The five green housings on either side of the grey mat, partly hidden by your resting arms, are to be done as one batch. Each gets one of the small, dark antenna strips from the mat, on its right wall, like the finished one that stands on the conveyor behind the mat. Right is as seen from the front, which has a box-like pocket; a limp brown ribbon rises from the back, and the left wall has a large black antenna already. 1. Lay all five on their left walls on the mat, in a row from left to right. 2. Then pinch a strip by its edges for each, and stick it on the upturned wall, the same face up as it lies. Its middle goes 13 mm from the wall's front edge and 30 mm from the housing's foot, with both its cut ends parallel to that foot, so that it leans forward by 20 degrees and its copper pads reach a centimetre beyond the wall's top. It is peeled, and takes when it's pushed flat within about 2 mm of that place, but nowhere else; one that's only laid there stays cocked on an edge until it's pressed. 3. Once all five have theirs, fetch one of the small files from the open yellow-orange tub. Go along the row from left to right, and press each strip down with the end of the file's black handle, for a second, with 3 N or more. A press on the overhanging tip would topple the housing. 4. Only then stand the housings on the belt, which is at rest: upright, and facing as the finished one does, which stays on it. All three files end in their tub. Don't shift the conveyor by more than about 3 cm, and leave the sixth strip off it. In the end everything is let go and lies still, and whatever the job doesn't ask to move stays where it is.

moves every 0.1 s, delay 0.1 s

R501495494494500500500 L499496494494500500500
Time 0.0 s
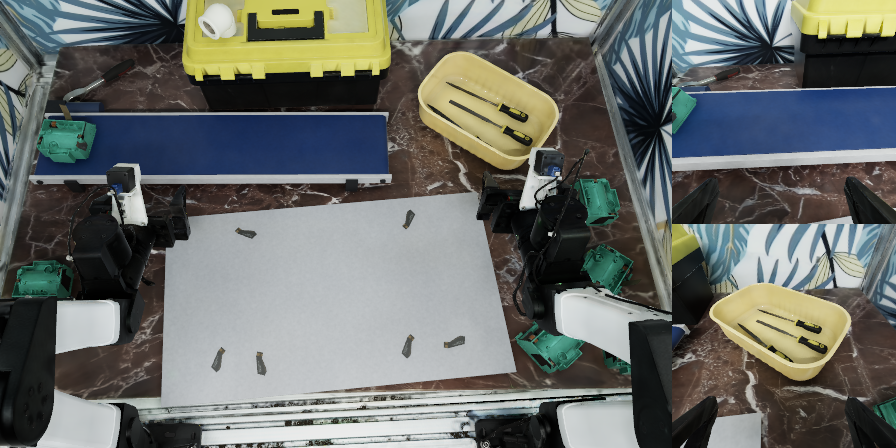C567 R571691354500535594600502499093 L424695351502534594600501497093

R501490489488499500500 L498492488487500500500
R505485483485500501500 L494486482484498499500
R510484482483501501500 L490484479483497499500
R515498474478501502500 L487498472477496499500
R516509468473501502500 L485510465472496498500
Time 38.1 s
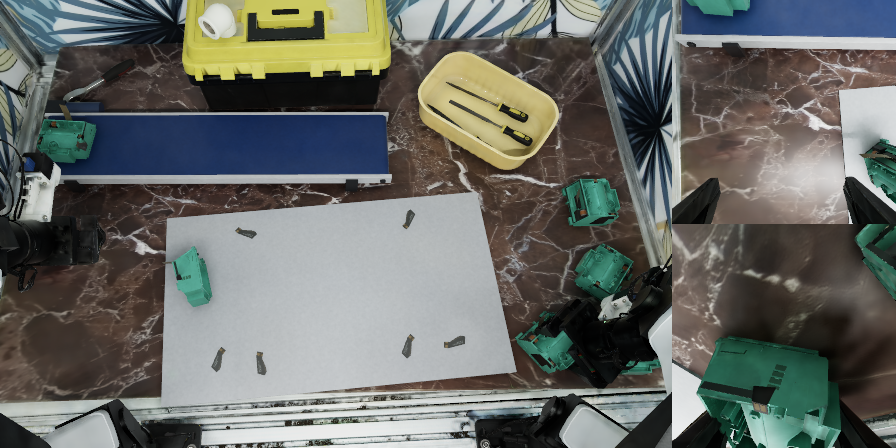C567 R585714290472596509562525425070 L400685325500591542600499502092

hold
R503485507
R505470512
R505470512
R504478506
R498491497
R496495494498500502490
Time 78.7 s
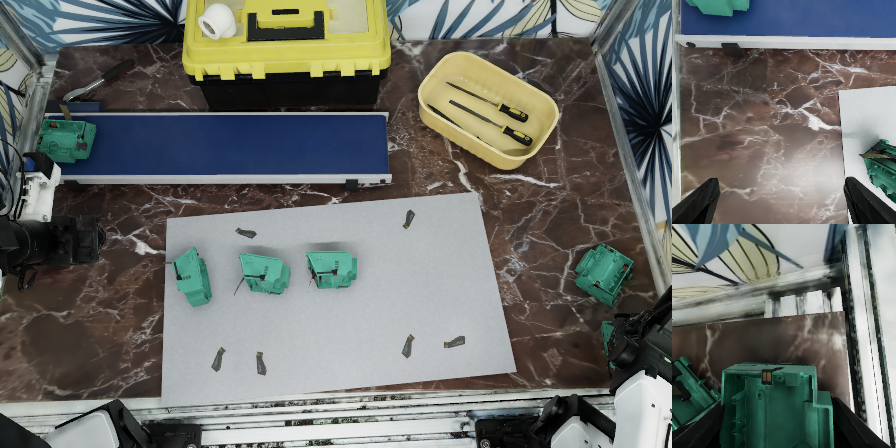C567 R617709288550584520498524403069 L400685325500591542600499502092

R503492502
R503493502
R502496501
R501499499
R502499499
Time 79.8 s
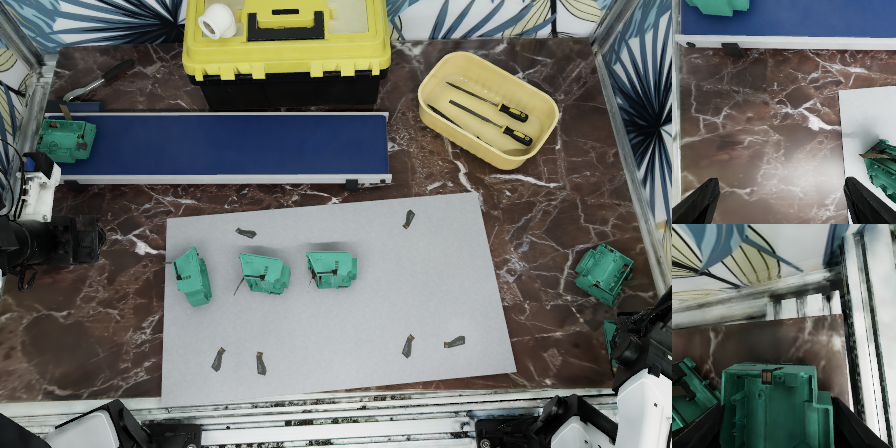C567 R617707288550584520498524403069 L400685325500591542600499502092

R485471523499490501490
R480467533500486500490
R479474533500486501490
R479487527498487501490
R484496516497491502490
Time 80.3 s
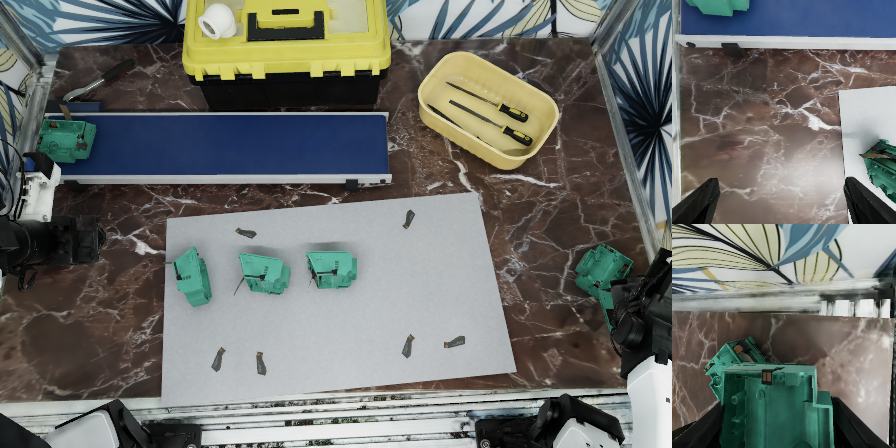C567 R612695301548582531515528405069 L400685325500591542600499502092

R484496521499490501490
R482496526499488501490
R478495535500485500490
R477496539501484500490
R477498540502484500490
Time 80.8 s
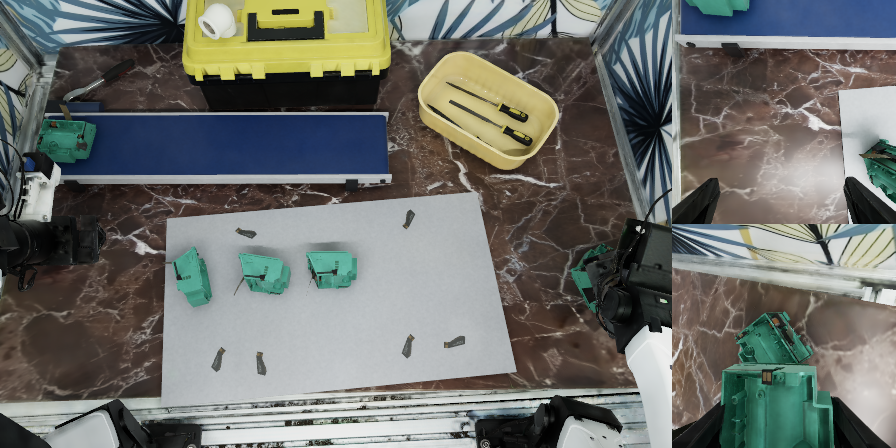C567 R604694311540584536531524408069 L400685325500591542600499502092

R478498541503483500490
R477501542503482500490
R475504543503481500490
R474506542503481501490
R475513541503482501490
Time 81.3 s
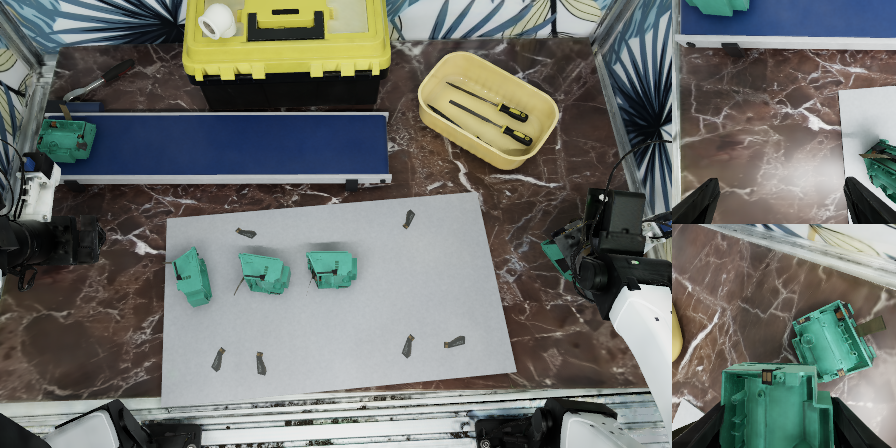C567 R595696325533584543549523416069 L400685325500591542600499502092

R477516538503483501490
R478518535503485501490
R482513528503487502490
R486511523503490502490
R489510518503492502490
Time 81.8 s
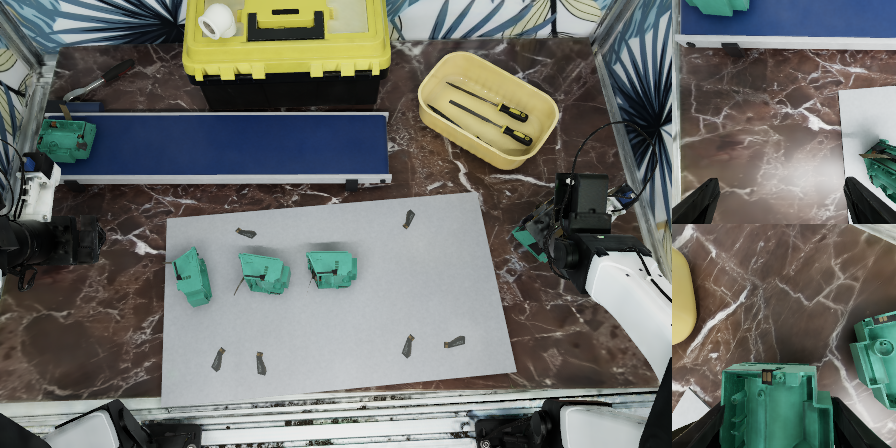C567 R588703336525585547563522425069 L400685325500591542600499502092

R489512514502493502490
R490512510502493502490
R490512508501494502490
R491512505501494502490
R491514503499495502490
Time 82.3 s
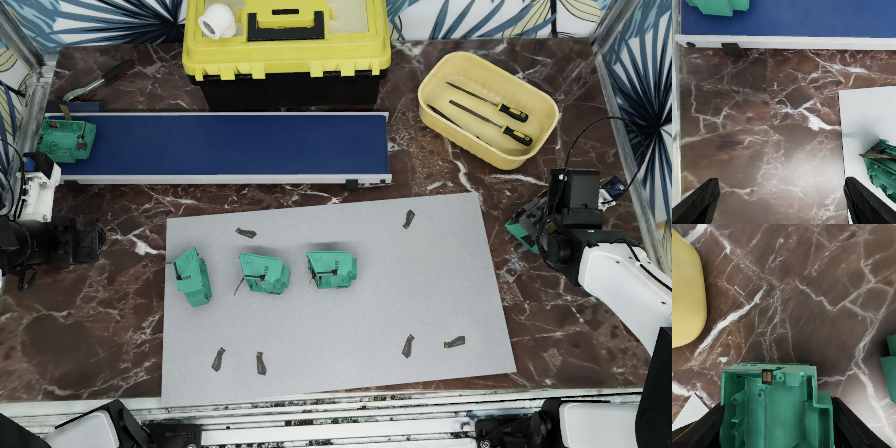C567 R587706340524584549565524428069 L400685325500591542600499502092

R491515501499495502490
R491516500498495502490
R492513499499495502490
R492511497499496502490
R493510496499496502490
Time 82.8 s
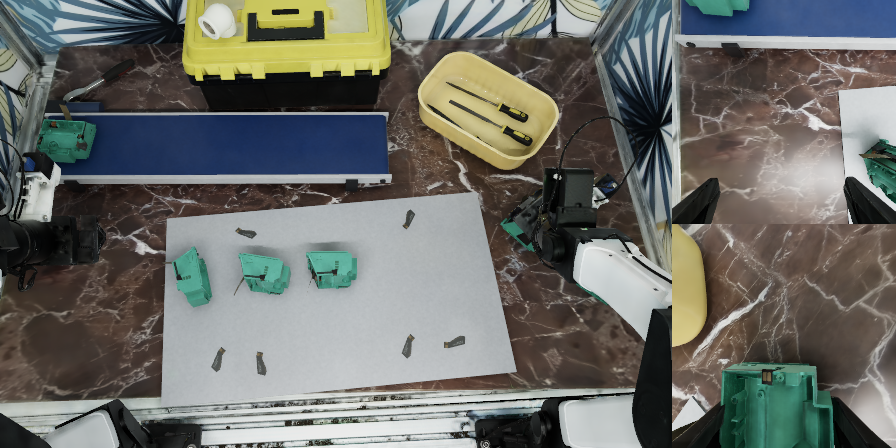C567 R586708342523584550567524430069 L400685325500591542600499502092

R493509496498496502490
R493509495498496502490
R494510495498496502490
R495509495498497501490
R496506497
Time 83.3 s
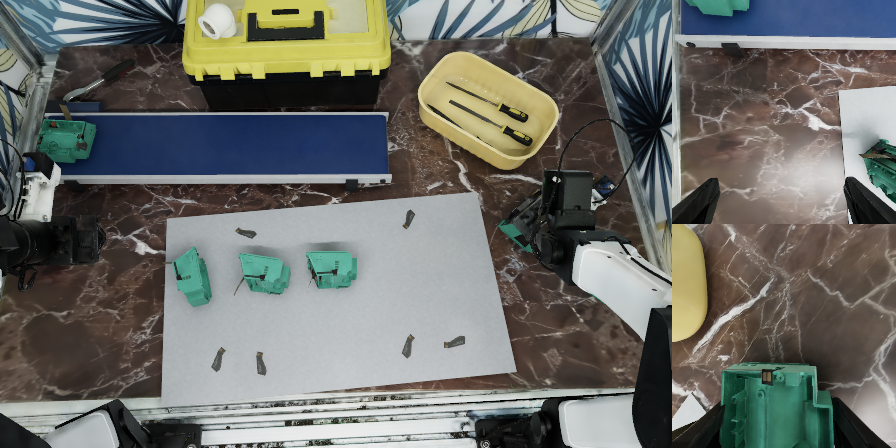C567 R585710341521584550568524431069 L400685325500591542600499502092

R498502500
R499499501
hold
hold
hold
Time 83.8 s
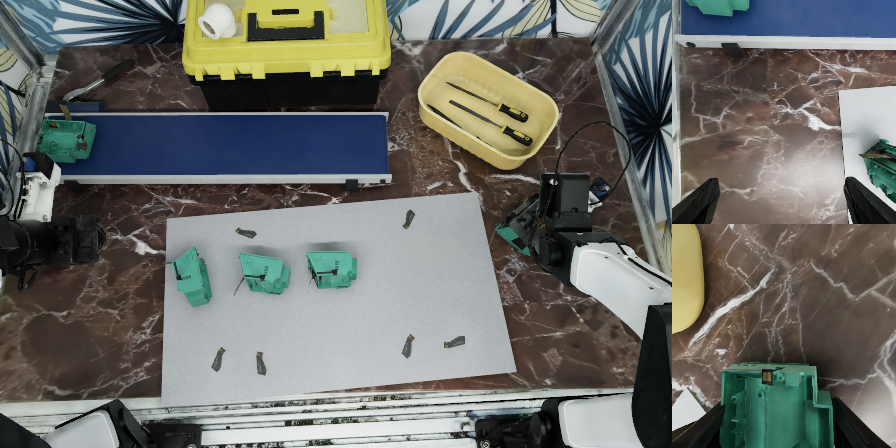C567 R584711341520584550569524432069 L400685325500591542600499502092

R501502500
R501505501
R500507501
R500509500
R501508499
R501506499
R501503500500501500525
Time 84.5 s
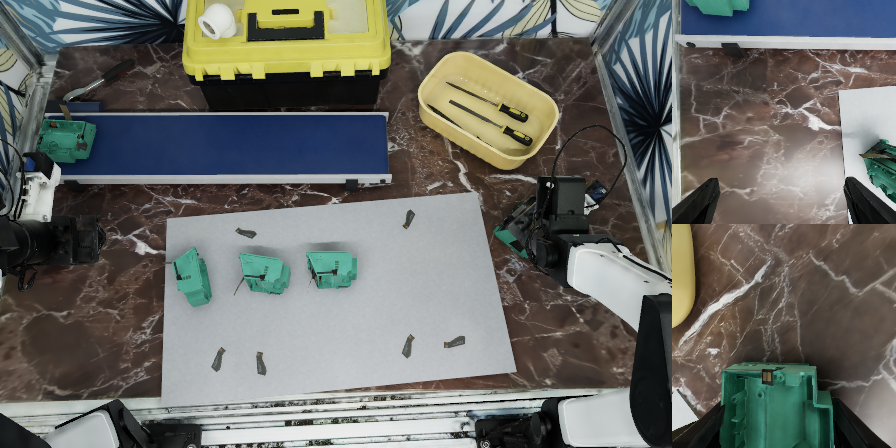C567 R584714341519585550569524432069 L400685325500591542600499502092

R501502500500501500525
R501502500500501500518
R501502499
R501502498
R501503497
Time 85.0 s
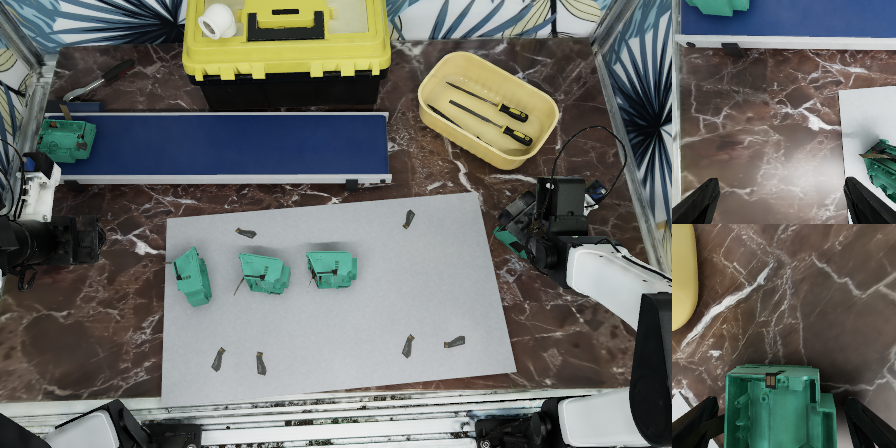C567 R584713341519584551569525432092 L400685325500591542600499502092

R501503497
R501503497
R501502498
hold
hold
